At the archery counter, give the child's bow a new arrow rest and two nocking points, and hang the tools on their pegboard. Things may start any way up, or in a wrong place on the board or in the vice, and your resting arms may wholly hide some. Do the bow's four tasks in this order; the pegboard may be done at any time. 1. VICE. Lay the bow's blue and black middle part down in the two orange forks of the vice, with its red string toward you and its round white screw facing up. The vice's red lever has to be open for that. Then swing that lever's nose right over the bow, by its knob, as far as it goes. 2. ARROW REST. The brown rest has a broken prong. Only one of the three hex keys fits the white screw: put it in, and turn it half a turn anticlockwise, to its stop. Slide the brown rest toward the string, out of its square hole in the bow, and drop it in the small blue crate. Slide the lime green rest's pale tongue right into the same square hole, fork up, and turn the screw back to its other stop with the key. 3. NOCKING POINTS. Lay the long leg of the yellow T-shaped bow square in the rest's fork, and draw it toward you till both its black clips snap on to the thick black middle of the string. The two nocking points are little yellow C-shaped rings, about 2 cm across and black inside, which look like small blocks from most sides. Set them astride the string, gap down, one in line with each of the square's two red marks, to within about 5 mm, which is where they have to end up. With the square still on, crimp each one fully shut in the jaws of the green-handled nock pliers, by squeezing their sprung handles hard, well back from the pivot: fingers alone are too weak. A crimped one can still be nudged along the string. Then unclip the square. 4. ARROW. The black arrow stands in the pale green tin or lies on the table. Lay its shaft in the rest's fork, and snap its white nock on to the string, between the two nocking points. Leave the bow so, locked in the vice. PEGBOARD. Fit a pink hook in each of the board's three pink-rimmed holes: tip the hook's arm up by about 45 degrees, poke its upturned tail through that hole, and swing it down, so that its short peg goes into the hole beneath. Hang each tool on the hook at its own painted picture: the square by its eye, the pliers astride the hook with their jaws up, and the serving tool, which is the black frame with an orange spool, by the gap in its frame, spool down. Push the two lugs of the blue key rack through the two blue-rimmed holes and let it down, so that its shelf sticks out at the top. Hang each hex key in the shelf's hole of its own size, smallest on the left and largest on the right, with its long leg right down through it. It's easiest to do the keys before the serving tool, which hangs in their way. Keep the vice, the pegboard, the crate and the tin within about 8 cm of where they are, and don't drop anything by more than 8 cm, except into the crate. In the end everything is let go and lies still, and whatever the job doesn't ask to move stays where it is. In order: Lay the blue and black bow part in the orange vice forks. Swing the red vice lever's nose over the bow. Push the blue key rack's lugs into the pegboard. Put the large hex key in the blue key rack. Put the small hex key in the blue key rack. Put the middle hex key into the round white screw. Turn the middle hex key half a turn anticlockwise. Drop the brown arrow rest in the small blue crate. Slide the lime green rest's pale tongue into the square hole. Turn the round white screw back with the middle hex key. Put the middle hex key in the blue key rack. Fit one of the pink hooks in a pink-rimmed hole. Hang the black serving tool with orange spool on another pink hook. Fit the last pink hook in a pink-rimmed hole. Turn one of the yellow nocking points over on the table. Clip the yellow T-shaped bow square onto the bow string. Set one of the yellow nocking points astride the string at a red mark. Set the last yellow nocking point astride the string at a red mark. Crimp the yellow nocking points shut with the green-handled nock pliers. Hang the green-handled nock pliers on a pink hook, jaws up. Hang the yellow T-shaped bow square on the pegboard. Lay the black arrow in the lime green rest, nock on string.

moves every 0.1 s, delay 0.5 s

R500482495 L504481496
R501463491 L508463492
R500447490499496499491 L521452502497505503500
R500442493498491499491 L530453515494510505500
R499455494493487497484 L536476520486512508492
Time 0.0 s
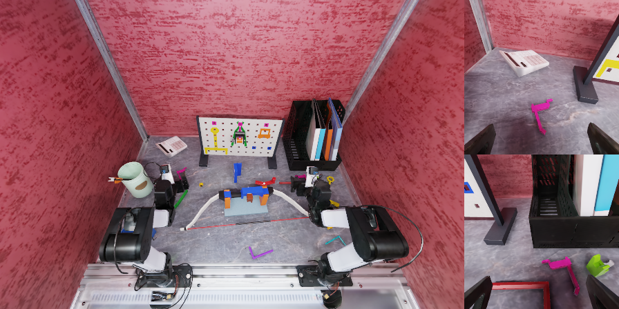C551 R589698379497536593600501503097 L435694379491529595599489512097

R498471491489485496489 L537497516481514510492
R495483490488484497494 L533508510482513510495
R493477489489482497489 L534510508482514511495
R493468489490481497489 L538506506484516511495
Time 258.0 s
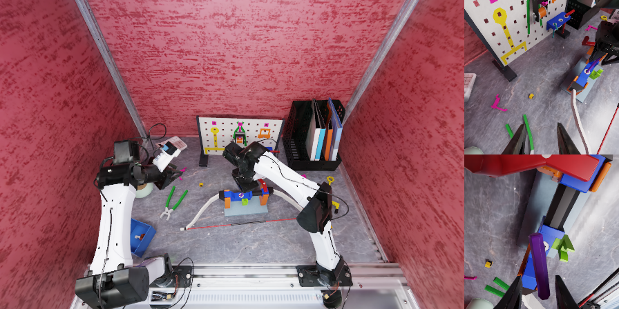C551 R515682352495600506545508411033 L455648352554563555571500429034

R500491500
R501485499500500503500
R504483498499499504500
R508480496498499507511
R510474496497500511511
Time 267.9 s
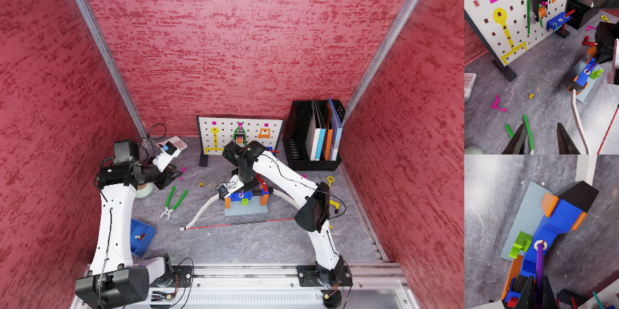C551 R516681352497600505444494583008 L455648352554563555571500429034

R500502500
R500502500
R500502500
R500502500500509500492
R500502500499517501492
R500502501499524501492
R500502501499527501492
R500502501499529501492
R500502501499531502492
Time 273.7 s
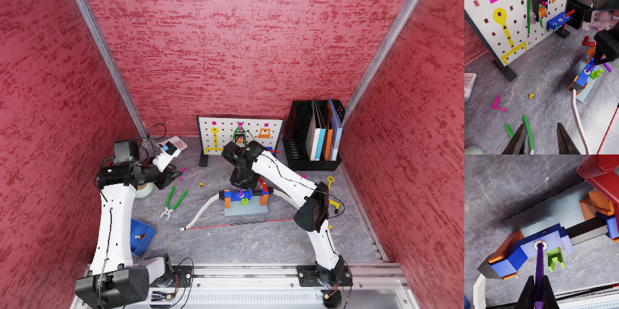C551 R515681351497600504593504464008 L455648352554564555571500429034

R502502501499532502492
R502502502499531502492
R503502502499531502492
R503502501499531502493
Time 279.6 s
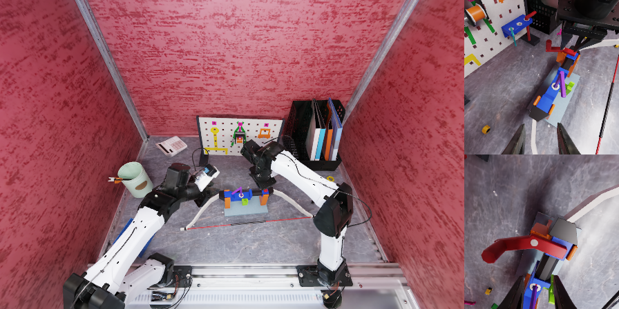C551 R536681358506598517547512413029 L489666345566557549560499420034

R520504526514482493500 L511500508504497498500
R520506525513483493500 L510500508504498498500
R522507526513482493500 L509500508504498498500
R523508521511484494500 L509501506504498498500
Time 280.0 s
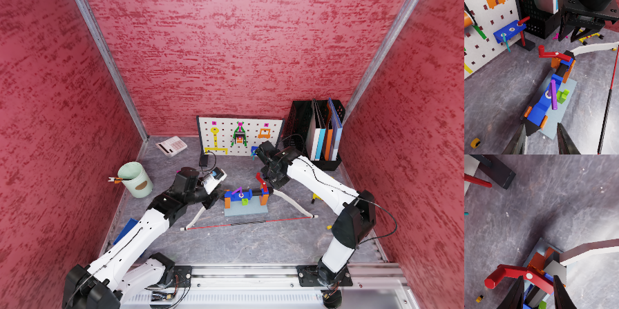C551 R549681362508595531562520424029 L496668345568554549559500419034

R528507522512484493500 L510503505503498498500
R526506524513481493500 L511503505503498498500
R523506522512483494500 L510503506503498498500
R525505523513481494500 L510503506503498498500
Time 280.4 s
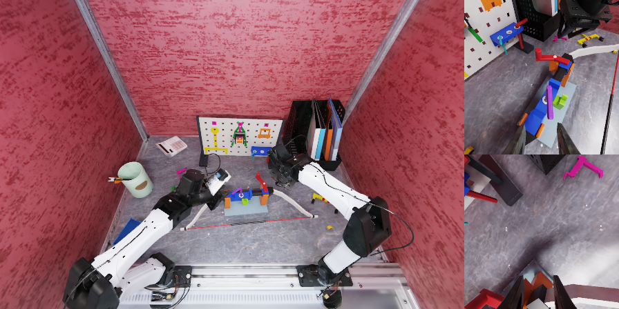C551 R559685367510591541576520438029 L500670345569552550558501419034

R525503525514479495500 L511503506503498498500
R520501522513482496500 L510501505503498498500
R521499523514480495500 L507500505503498498500
R521498526516477494500 L503499506503498499500
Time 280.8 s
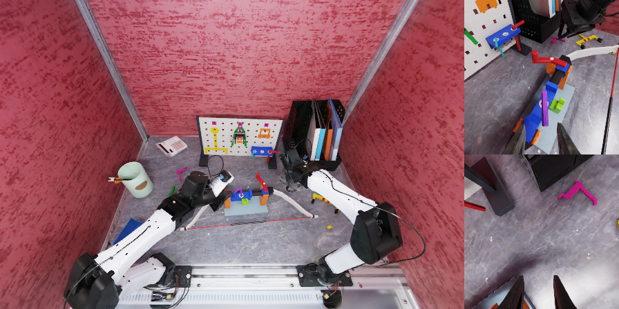C551 R571690369511588547586515451029 L503671345570551550558501418034

R514496521514481496500 L502498506503498499500
R516496522515481496500 L501499505502498499500
R514494524516479495500 L501499505502498499500
R516498523515478495500 L501500504
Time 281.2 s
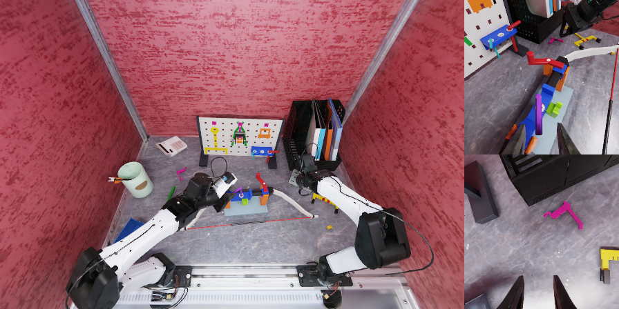C551 R582695372511584553593511464029 L506672345571550550557501418034

R517499522515479495500 L501500502
R511501521513479496500
R507506519511480496500
R505511517509482497500
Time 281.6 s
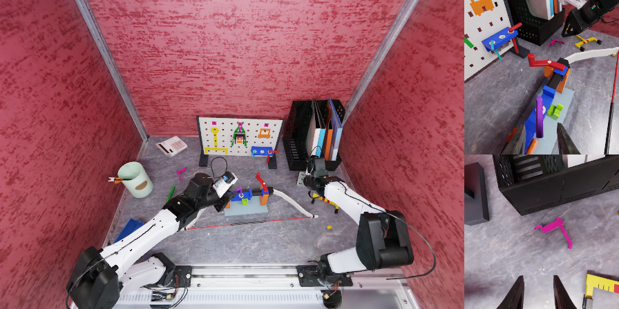C551 R590698375507580559598507480029 L506672345571549551558502418034

R505514515508483498500
R505515513507484499500
R504514512507486500500
R501512510506487500500
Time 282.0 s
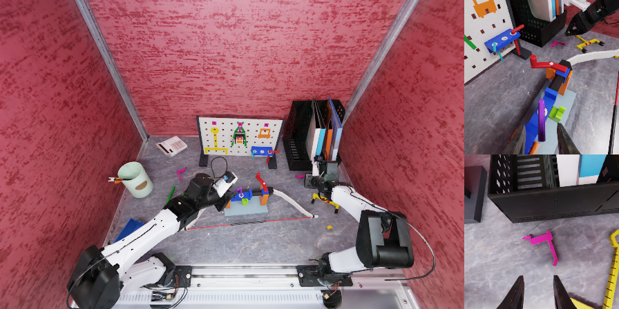C551 R598700378501575566600502495029 L506672346570548553559503419034

R497506509506490501500
R497505509506491501500
R497505508505493502500
R499509507504494502500
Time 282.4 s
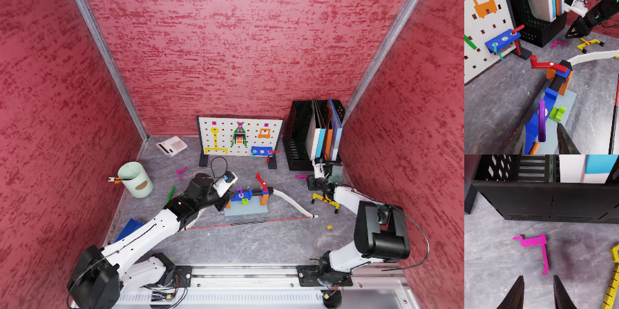C551 R603705380496574567600499507029 L506672346570548553559503419034

R499510505504494503500
R499509505504494503500
R499509505504494502500
R497506506504495502500
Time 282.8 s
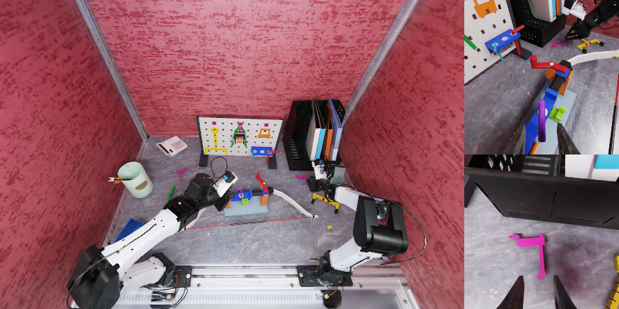C551 R604708381491573568599498515029 L506672346570548553559503419034

R496503506504496502500
R496501505504496503500
R496501505504497503500
R497501505504497503500
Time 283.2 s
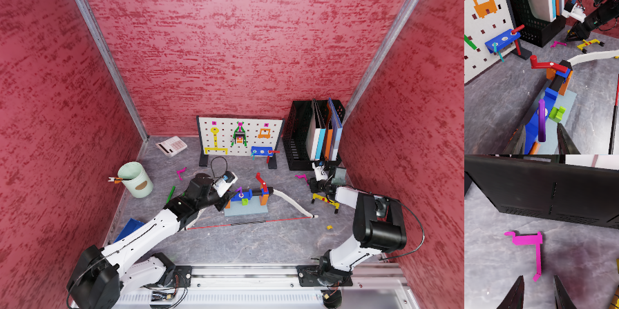C551 R605710381489573567598498518029 L506672346570548553559503419034

R496501505504498502500
R497501504503498502500
R498500503502499501500
R499499503
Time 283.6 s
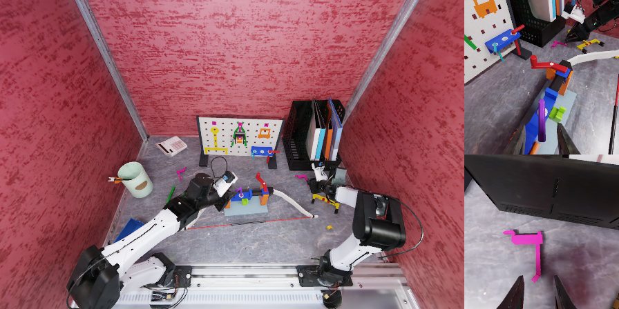C551 R605711381488573567598498520029 L506672346570548553559503419034

hold
hold
hold
hold
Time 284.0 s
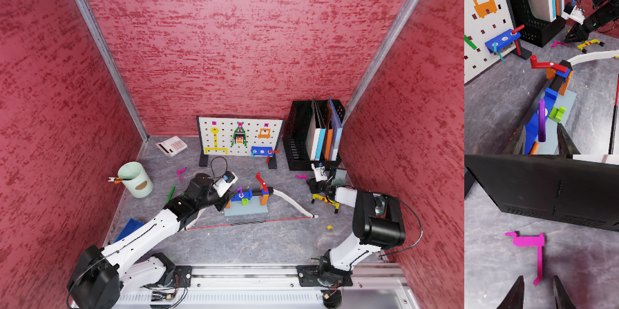C551 R604712382486572568598499521029 L506672346570548553559503419034

hold
L505504504
L510508507
L510508508
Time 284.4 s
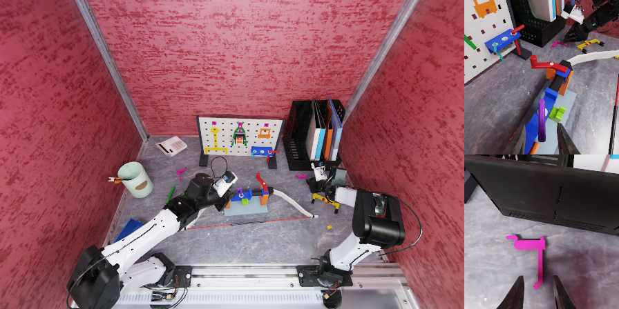C551 R604711383485570569598499522029 L506672346570548553559503419034

L511506510
L510501511502499498500
L509499511503499498500
L509498511503499498500
L509497511503498498500
L509497511503498498500
L509497512503498498500
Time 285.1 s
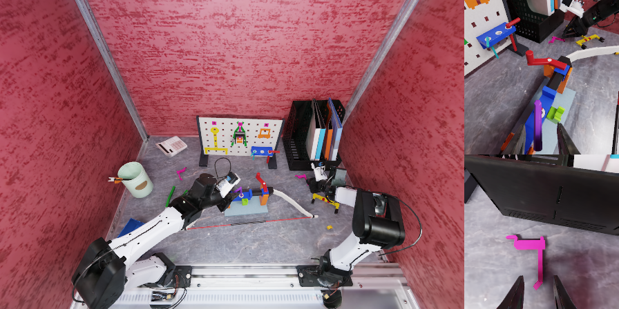C551 R604711383485570569598499522029 L509676347570551550558502418034

L509496513504498498500
L507493512504499498500
L506491510504499498500
L504489509504499498500
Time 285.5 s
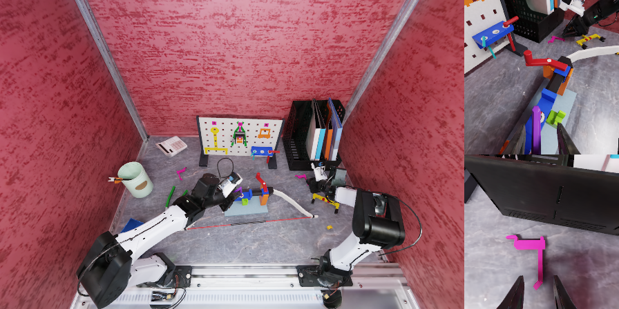C551 R604711383485570569598499522029 L511678348570551550557501418034

L504488509504499497500
L504488509504499498500
L504489509504499498492
L504490508503499498492
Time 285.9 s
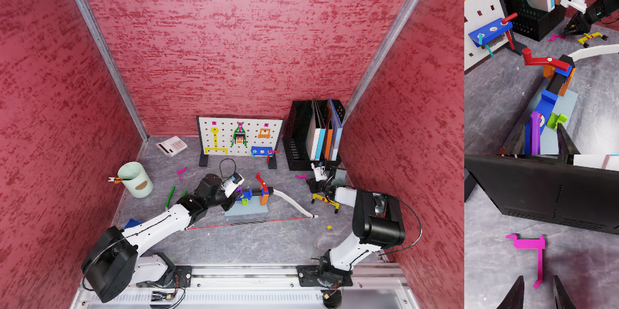C551 R604712382485571569598499522029 L512680349570552550558501418034

L502493506503499498500
L501496503
L500499502
hold
L499502500499500501474
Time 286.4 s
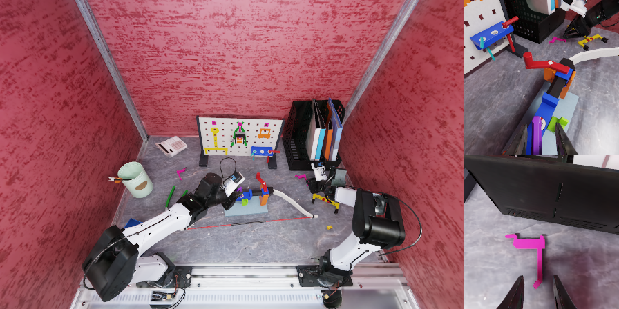C551 R604712382485571569598499521029 L513679350570550551558502418029

L499502499499500501474
L499501499499500501491
L499501499499500501493
L499501499499500501493
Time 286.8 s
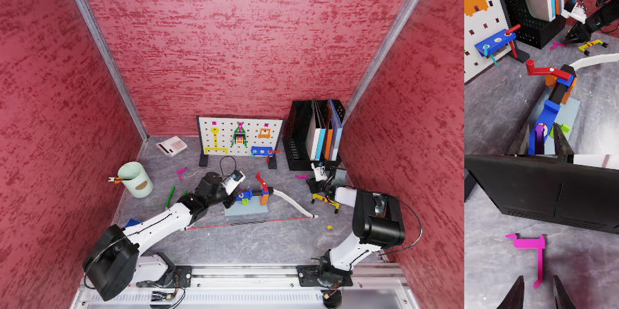C551 R604712382485571569598499521029 L514677351571547552558503418027

L499502499499500501493
L499502499
hold
hold
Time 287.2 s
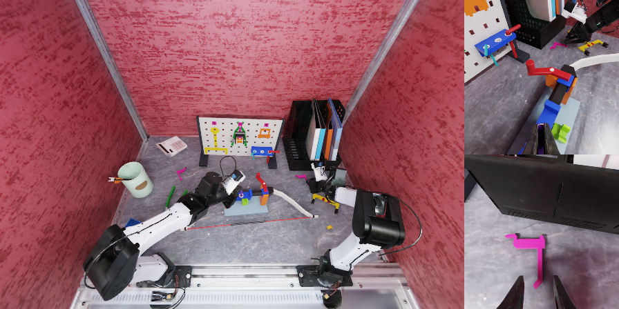C551 R604712382485571569598499521029 L514677351571547552558503419008

hold
hold
hold
hold
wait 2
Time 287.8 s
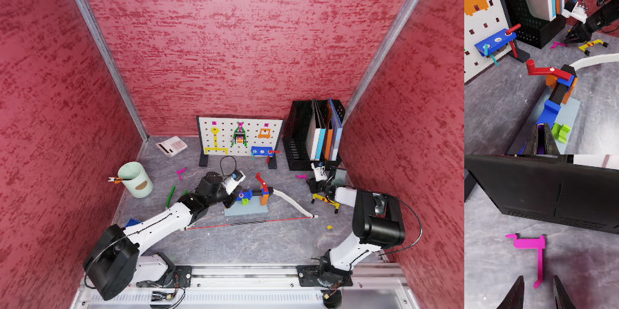C551 R604712382485571569598499521029 L514677351571548552558503419008

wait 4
L501501500499500501493
L502501501498500503493
L503500502497500504493
L505501503496500505493
L505501503497500505493
L505501502497500504493
L504501501499500503493
L503500501
L503498500
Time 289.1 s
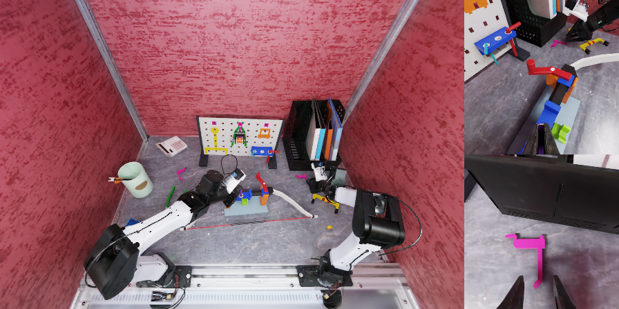C551 R604712382485571569598499521029 L514677352569551551558502419008

L503497500
L503496500
L502495500
L502494500
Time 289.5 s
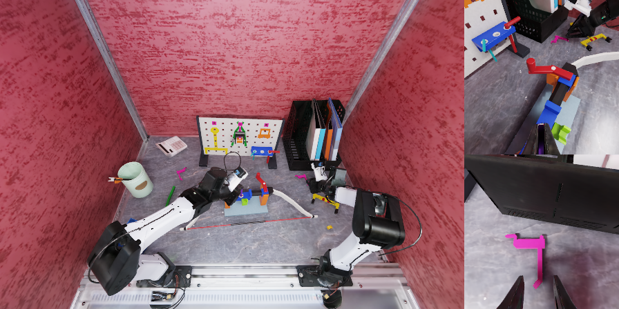C551 R604712382485571569598499521029 L515676352567555550559502419008

L502493500
L502492500
L502492500
L502493500
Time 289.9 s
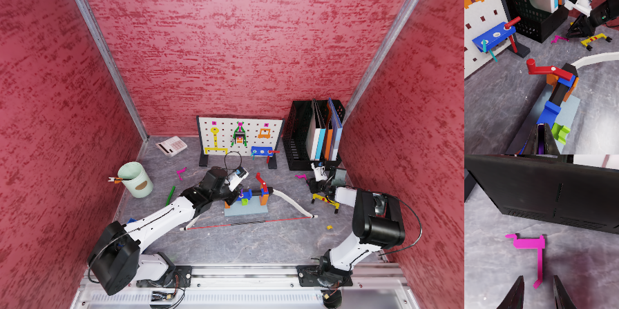C551 R604712382485571569598499521029 L515676352567555550559502419008

L503494500
L503494500
L503494500
L502494500
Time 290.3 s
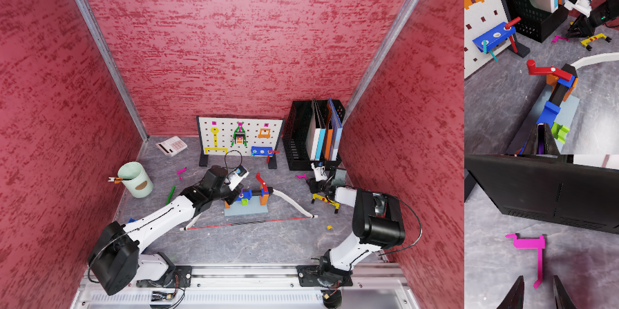C551 R604712382485571569598499521029 L515675352566556549559502419008

L502494501
L502495501
L502495501
L502495501
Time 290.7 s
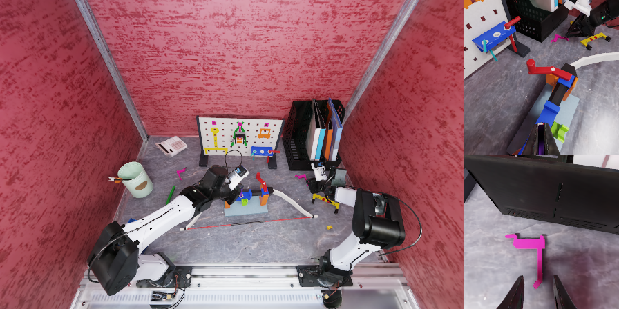C551 R604712382485571569598499521029 L515675352566557549559502419008

L501495501
L501495502
L501496501
L501496501
L501497501
L501497501
L501498501
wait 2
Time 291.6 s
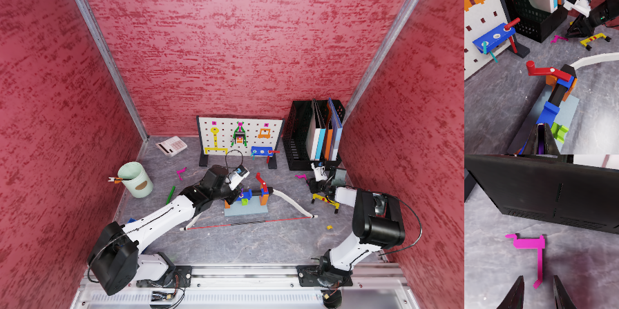C551 R604712382485571569598499521029 L515674352566556549558502419008

hold
hold
hold
L500489501
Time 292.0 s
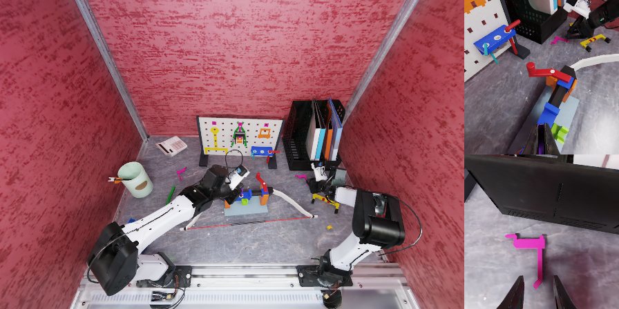C551 R604712382485571569598499521029 L515673352566556550559503419008

L500478502
L506466514499497500493
L511463523497495502493
L517469536495492503493
L520483544491489506493
L518501542489488507493
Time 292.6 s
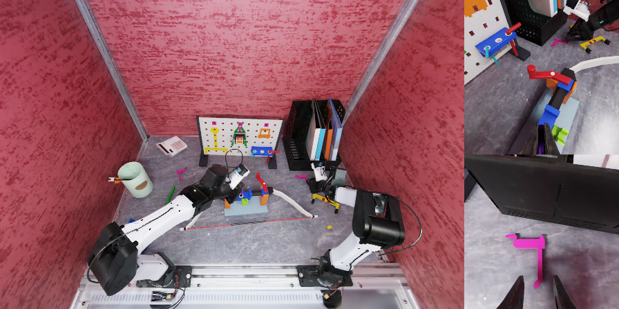C551 R604712382485571569598499521029 L516671353567554551559503419008

L514511538489488507493
L512515534490488506493
L507518524491491506493
L509520527492490505493
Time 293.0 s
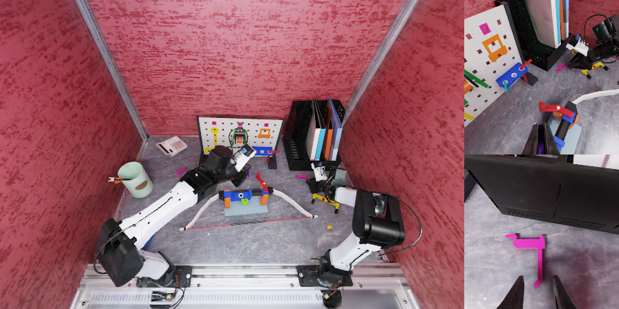C551 R604712382485571569598499521029 L522649362568547556561505421008

L511522530492490505493
L516522538492488504493
L511525529492490504493
L509531529492489504493
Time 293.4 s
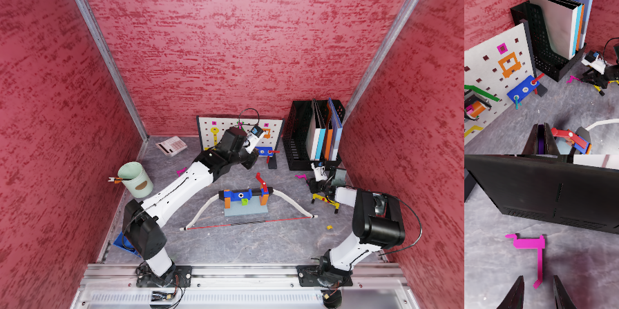C551 R604712382485571569598499521029 L529643376562549562569504428008

L509534531492489504493
L515533539494487503493
L510535528493490504493
L508541526493489504493
